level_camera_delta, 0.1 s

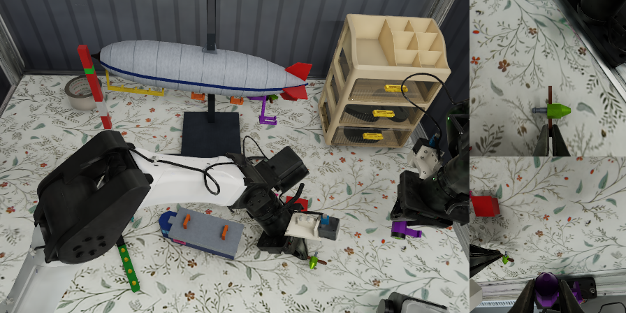R 322 530 306, -11 98 14, 97 14 -20, 22. L 165 655 290, 60 74 -30, -42 -2 -91, 2. Camera 696, 4 78 63, 100 -5 0

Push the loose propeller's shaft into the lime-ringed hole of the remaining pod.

R451509514499498529489 L494456501498497464498
